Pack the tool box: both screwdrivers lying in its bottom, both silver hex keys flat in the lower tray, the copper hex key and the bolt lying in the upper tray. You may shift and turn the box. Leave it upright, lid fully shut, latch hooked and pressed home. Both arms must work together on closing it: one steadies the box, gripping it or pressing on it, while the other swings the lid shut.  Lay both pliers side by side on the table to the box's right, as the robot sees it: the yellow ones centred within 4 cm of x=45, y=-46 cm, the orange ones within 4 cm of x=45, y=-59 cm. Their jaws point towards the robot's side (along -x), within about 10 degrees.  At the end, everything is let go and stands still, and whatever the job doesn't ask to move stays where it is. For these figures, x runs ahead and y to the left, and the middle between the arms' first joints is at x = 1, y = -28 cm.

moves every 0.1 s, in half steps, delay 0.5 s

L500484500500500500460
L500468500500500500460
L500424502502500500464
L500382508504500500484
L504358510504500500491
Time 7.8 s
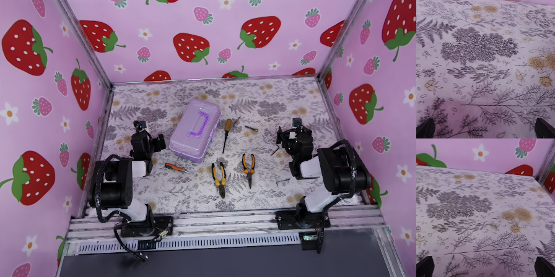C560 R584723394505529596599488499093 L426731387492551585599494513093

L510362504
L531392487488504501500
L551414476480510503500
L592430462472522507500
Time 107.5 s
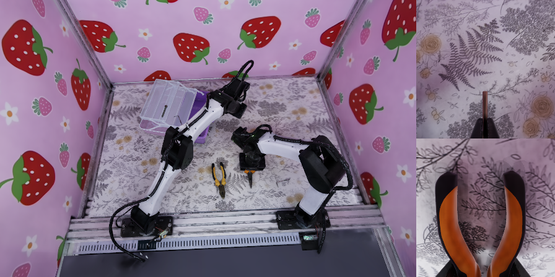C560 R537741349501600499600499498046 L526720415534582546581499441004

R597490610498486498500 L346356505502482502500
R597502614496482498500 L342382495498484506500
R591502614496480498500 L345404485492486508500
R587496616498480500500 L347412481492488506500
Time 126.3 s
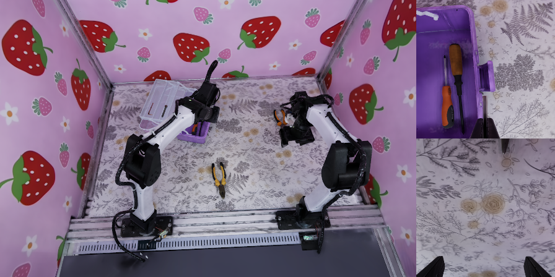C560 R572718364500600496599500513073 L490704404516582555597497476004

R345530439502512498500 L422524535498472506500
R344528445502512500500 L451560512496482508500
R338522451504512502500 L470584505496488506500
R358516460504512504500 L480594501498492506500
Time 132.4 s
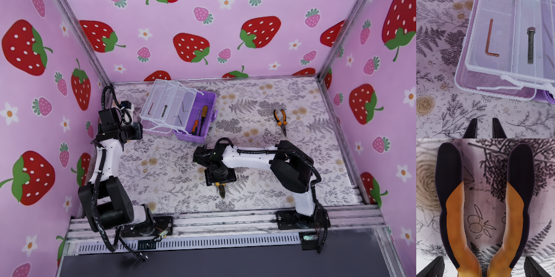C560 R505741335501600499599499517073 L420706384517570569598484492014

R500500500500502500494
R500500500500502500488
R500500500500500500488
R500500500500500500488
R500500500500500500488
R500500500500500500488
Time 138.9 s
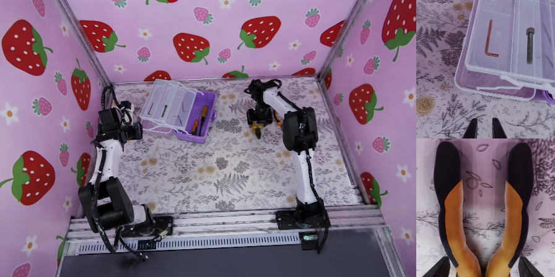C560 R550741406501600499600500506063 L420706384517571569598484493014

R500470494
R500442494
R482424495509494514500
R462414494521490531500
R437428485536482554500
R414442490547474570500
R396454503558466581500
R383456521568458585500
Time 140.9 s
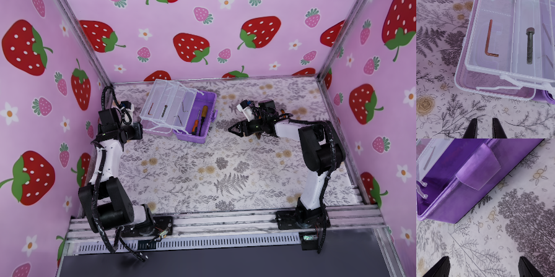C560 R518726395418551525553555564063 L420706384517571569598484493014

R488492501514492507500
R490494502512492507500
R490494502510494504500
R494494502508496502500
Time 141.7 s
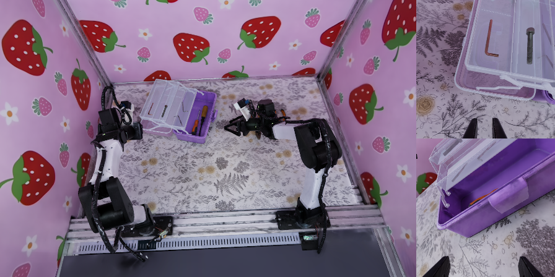C560 R513722396410537522540550577063 L420706384517571569598484493014

R502504500
R502504500
R502504500
hold
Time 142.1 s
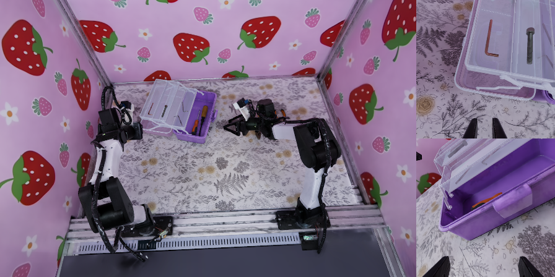C560 R512721396409535522538548579063 L420706384517571569598484493014

R498504500492502502494 L498504500500498492513
R494504500484504505494 L496508502501494484513
R484506499463510512488 L490518502502486462508
R476504499447514522488 L484522505505480442500
R466500498431518529488 L480524509507474424500
R462496500422522535490 L483518513512472414500
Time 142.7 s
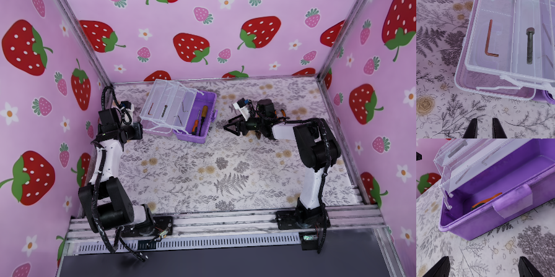C560 R512721396409535522538548579060 L420706384517571569598484493019

R462494502418524536493 L489512518516470411500
R462492504416524538500 L493504522518470409500
R464492504414524538500 L493498526520470409500
R464490506412526538500 L491492528522470409500
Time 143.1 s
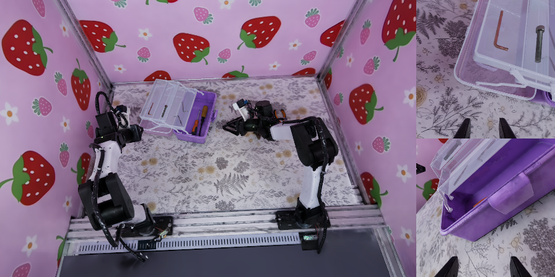C560 R509724395408534520538567564044 L417713382524568569593463505026

R466486506433520531500 L494498534522472415500
R470484509453516524500 L498502540522474421500
R475482515475514515500 L502498548523478431500
R479482521490512510500 L504488550525478441500
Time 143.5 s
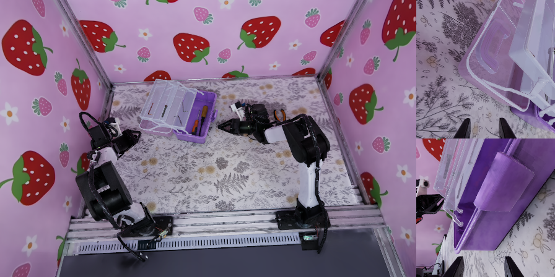C560 R504726395406527519532589532038 L415720382535557575569431520026

R481482525498510506500 L508470550526488463500
R479482527502508504500 L510458544525494483500
R477482529506508504500 L504456540522498497500
R477482527506508504500 L502466538518498501500
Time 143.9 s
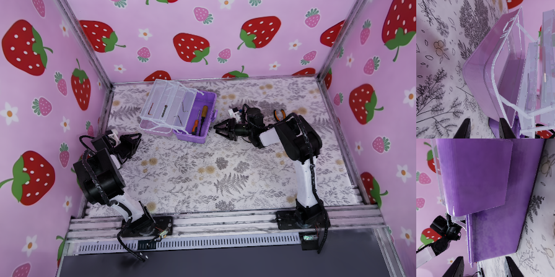C560 R499727393404522517521598498038 L415729385540539583529409530026

R477484527506508502500 L500478538512498503500
R477482527506508502500 L500482540510498504500
R483480527508508502500 L497480532510498504500
R489482524506508502500 L493482524510498504500
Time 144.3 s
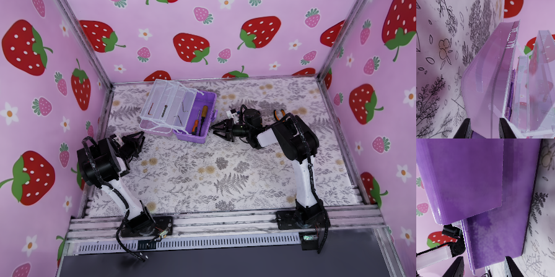C560 R495727393404521517520598492038 L417731390541526588506404526026

R495486522506508502500 L491484518510498504500
R497486522506508502500 L491484516510498504500
R497486522506508502500 L493482516510500504500
R497484522506508502500 L493482516510500504500
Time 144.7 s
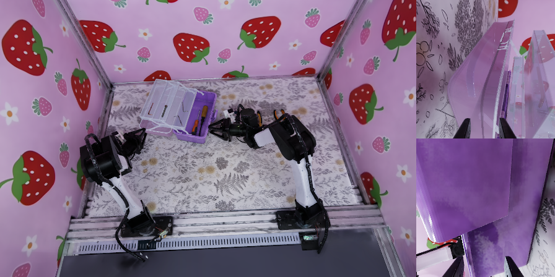C560 R492727394404520517519598492038 L419731394541525588506403525026

R495482520506506502500 L493484514508500504500
R497486514506504502500 L496490508506500504500
R498492506 L500494502
L500494502
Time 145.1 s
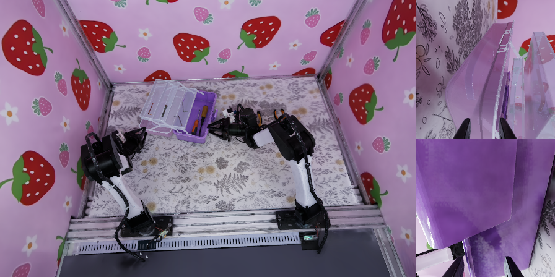C560 R492728394404521518519598492038 L419731395540524588505403524026

L500496502
L500496502
L500496502
hold
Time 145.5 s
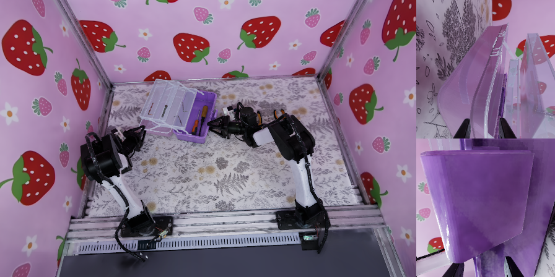C560 R492726397404519521518598494037 L418729396540523589506403522026

hold
R500502498498500500491 L500498502500500500491
R500500498498500500491 L500498502500500500491
R500502498498500500482 L500498500500500500484
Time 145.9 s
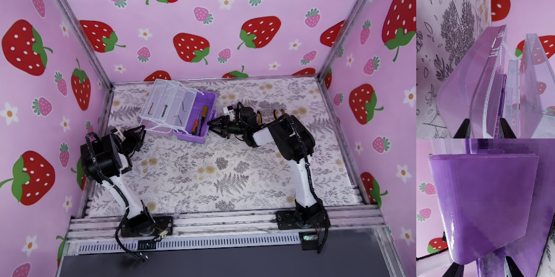C560 R492726397404519522518598494037 L418729396540522589507403521026

R502502500500500500482 L502498500500500500487
R502500500500500500484 L500500500500500500490
R502500500500500500489 L502498498500502500495
R502502498500500500492
R502504498
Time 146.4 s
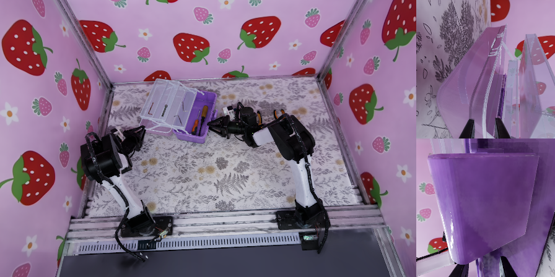C560 R491726397404519522518598494023 L418729396539522589507402521012

R502504498
R502504498
R502504498
R502504498
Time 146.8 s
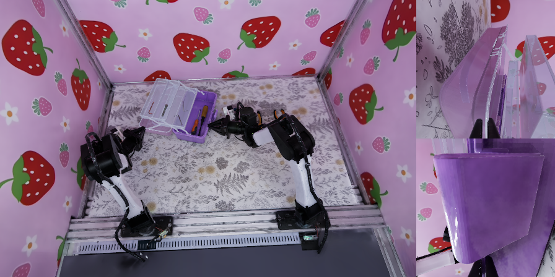C560 R491725397404518522518598495004 L417729396539522589507403521005

R502504498
R502504498
R502504498
R502504498
R502504500
R502504498
hold
R500504498
R500504498
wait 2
L502484498505500512496
L502470498509500524496
L506452498514500541496
L508442498518500549496
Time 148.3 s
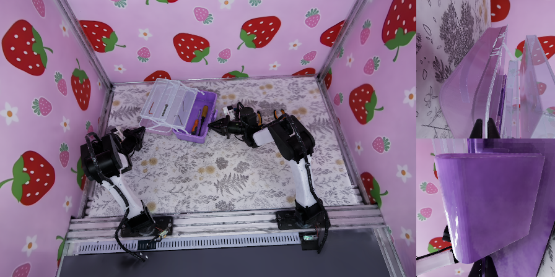C560 R491725397404518522517598495004 L418729396539522589507403521004

L516436497519500559496
L522432495521502563496
L528430493523502567496
L534432494525504567496
L542438492523504567496
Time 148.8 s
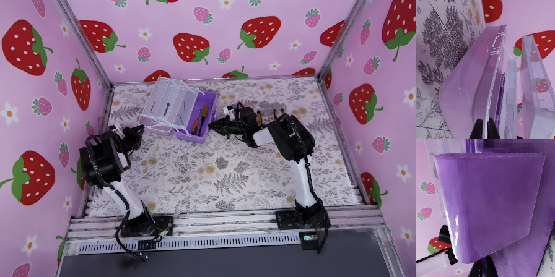C560 R491725397404518522517598495004 L418723396537524590523404516004

L546440490523506567496
L552446490523506567496
L557450489523506565496
L563458489521506565496
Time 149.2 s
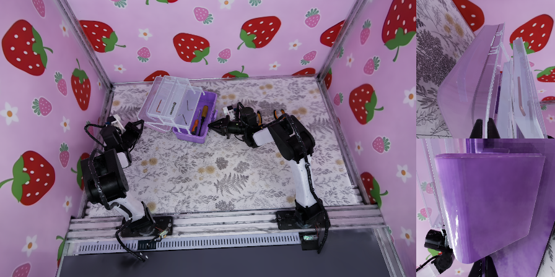C560 R491725397404518522517598495004 L421711396530526592554416506004

L567462489521506565496
L569470487519506565497
L571476487519506565497
L573486485517506565497
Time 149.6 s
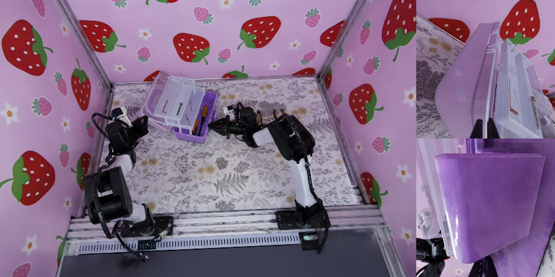C560 R491725397404518522517598495004 L428702394526525593580440494004

L575490485517506565497
L575500485517506565497
L573506485515506565497
L573514487515506563497
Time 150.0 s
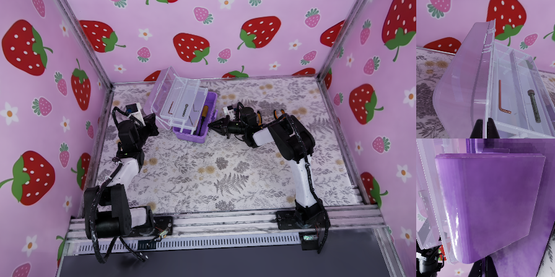C560 R491725397404518522517598495004 L439695392522525595595474485004

L571520487515504563497
R498502498 L569528489515504563497
L569534489515506565497
L566540491513506565497
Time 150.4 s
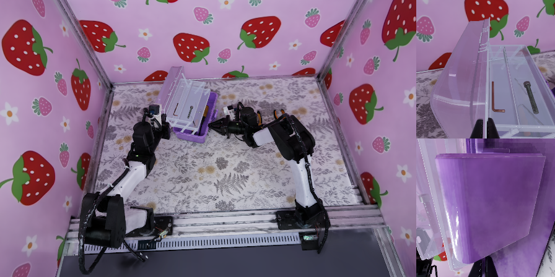C560 R492725397404518522517598495004 L451693389519524595597512478003

R498502498 L564546491513506565497
R498502496 L560554491513506565497
R498502496 L556560491513506567497
R498502494 L550562492511506565497
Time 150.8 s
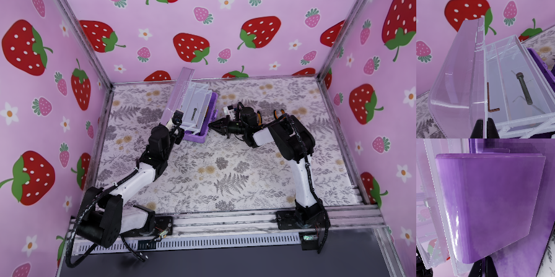C560 R492725397404518522518598495004 L461696387515524596587542476003

R498502494 L544564492509504560497
R498502494 L534562494507504556497
R496502492 L528560493508502552497
R496504492 L522558495506502546497
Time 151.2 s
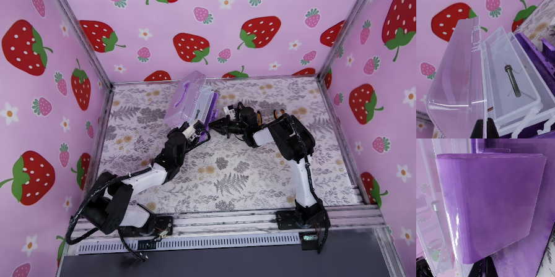C560 R492725398405518523518598495004 L472703385510524597562575475004

R496504492 L518558495506502544497
R496504492 L514552497506502538497
R496502492 L510548496504502534497
R496504492 L508534498503502522497
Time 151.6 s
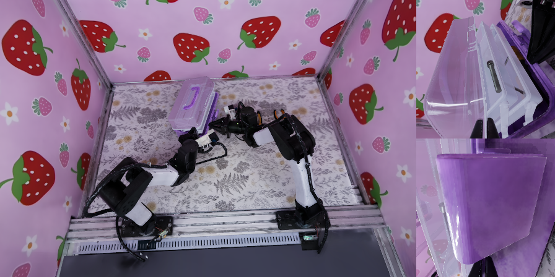C560 R492725398405518524518598495004 L478711384505523597533591477004

R496504492 L504524498502502510497
R496502492 L502516500
R496502492 L502512500
R496502492 L502512500
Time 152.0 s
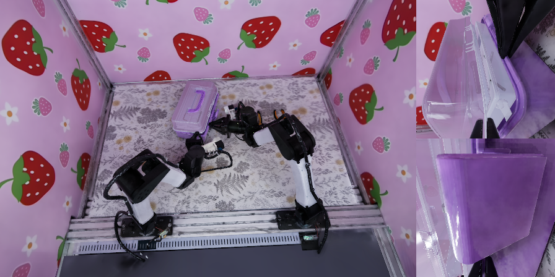C560 R492725398405518524518598495004 L481718383501521598511597479004

R496502492 L502512500
R496502492 L502510500
R498502494 L502508500
R498504494 L502508500
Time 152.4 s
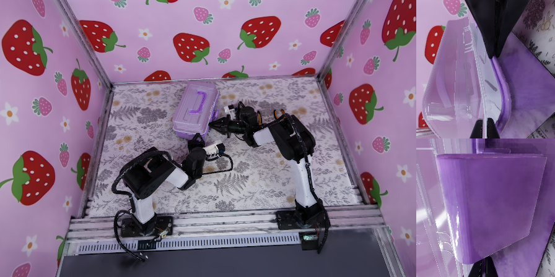C560 R492725398405518524518598495004 L481720383501520598507598480004

R498502494 L502508500
R498502494 L502508500
R498502494 L502506500
R498502494 L502506500
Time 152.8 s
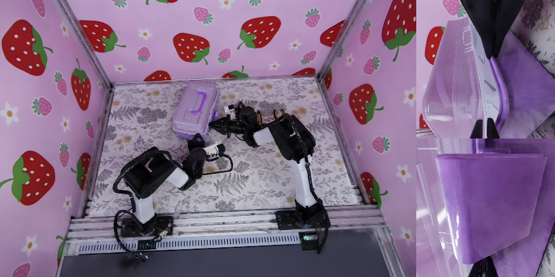C560 R492725398405518524518598495004 L481720383501520598506598480004

R498502494 L502506500
R498502494 L502506500
R498502494 L502506500
R498502494 L502506500
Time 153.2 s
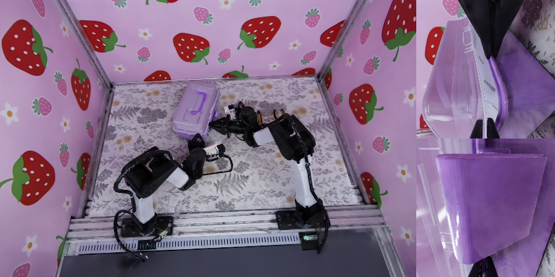C560 R492725398405518524518598495004 L481721383501520598505598480004

R498502494 L502506500
R498502494 L502506500
R498502494 L502506500
R498502494498496500514 L502504500500500496514
R498502494498496500509 L502502500500500496508
R498500496500498500506 L501496482500498496505
R505492518510508500500 L494488464500494494500
R523490521510512500500 L488474449497490486500
R539488518510512500500 L476462445495484478500
R555486515510512500500 L456444456484470457500
R569482519510512500500 L442442463471462441500
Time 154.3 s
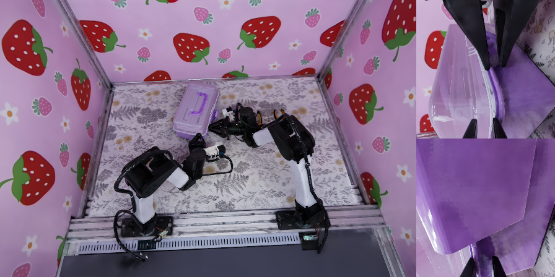C560 R491726394403519516518598491013 L483721383504521598503598479012

R569478531534506494500 L435446473459456430500
R564456553564500491500 L439450481455454426500
R553422574601492491500 L436478495449456428500
R546408582619486487500 L434504503443458429500
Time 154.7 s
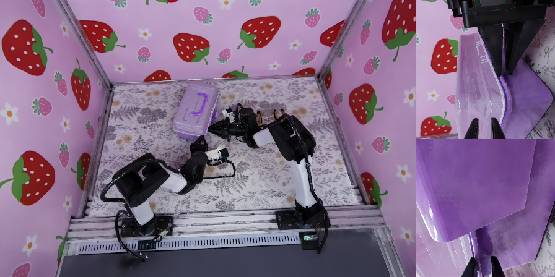C560 R492726392403520515518598490013 L486715376509520598510597479011

R542404588631484486500 L433514513443458427500
R542410588633482484500 L443506517447460424500
R544420584633480482500 L451502530453464426500
R546424584631480480500 L456502542457466430500
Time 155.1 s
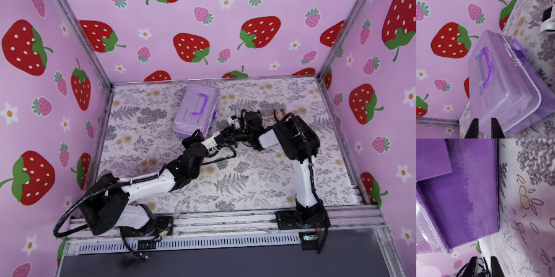C560 R501734387404528507528596492012 L482696374508530595552580470011

R548426582631480478500 L461520564463470440500
R550424582631480478500 L466534579466474448500
R550424584633480476500 L468540585470478455500
R552426588633480476500 L472530585474480459500
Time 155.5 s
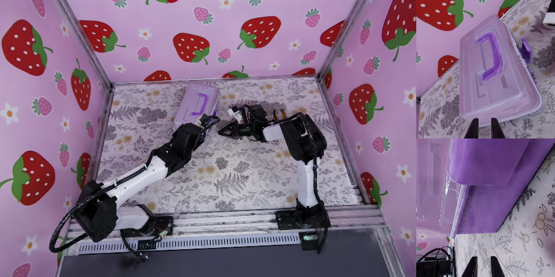C560 R504730391405532504531587538012 L475693380508549587581547466011

R546436590623486478500 L477516565482482465500
R542444592611490479500 L484506545487484473500
R528462593587500484500 L485506519491486484500
R516472599569506489500 L486504507492488492500
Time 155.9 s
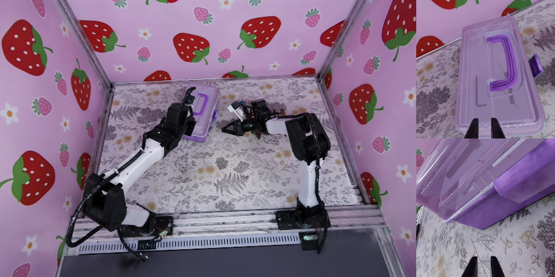C560 R509727393407537503526559577012 L469696393514559579594518470011

R516472595552512492500 L482506503494486496500
R518476587542516494500 L482504503496486500500
R521476577536516496500 L480504503496486500500
R521472575536516496500 L478504503496486502500
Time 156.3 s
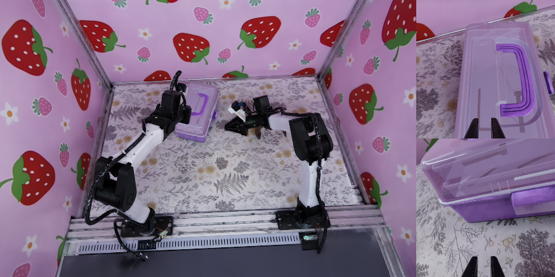C560 R511726395409541504517528594012 L468698402519562576596503473011

R521470575534516498500 L480504503496486502500
R521470575534518498500 L482504503498490502500
R519472571532516497500 L486504501498492502500
R515478559526514499500 L490504500
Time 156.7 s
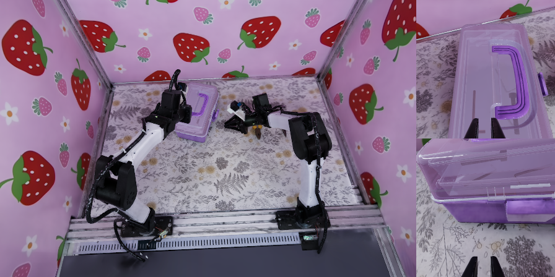C560 R511726398410542505514517598012 L469698403522562575596500473011

R508482540520508499500 L496502500
R501488522512504501500
R498494508506502500500
hold
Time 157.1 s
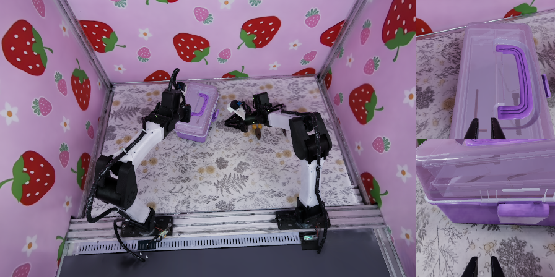C560 R512725402410543511517511598012 L467698403518563575597499477011

hold
R498500496
R498502494
R498502494
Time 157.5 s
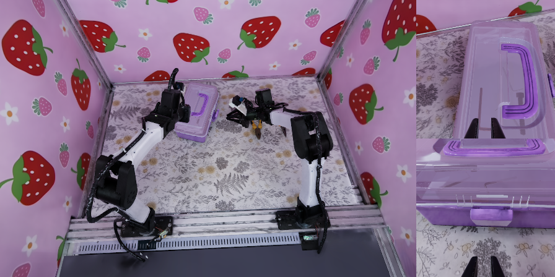C560 R513723408411542518521502598012 L466698403517564575598500478011

R498502494
R498502494
R498502494
R500502496
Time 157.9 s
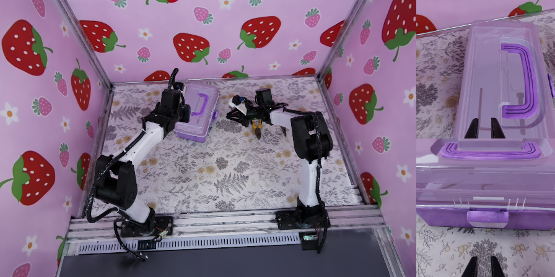C560 R513723408411542519522501598012 L466698403517564575598500478011

R500502496
R492518500500502504500 L502514506
R484532505500508506500 L501528512
R476540509500508506500 L501546520
R467538515502510506500 L501560524
R459516518504506504500 L499560516
R457500518506506502500 L500556504
R461492520506504502500 L500544500
R463484526506504502500 L502536500
R467480529508504502500 L502528500
